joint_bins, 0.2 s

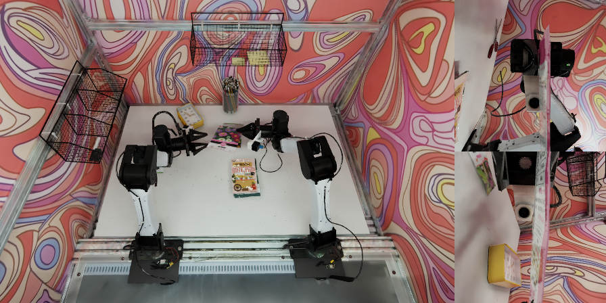R joints 15 130 79 41 -71 -85, 462 -20 142, 8 99 -6, 24 4 97, 3. L joints -2 118 55 56 77 -99, 416 126 140, 20 -98 -2, 28 3 96, 52. Camera -192 39 985, 54 -1 -84, -1 -100 0

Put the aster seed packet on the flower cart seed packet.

128 128 127 128 128 127 0 128 127 128 125 128 130 142
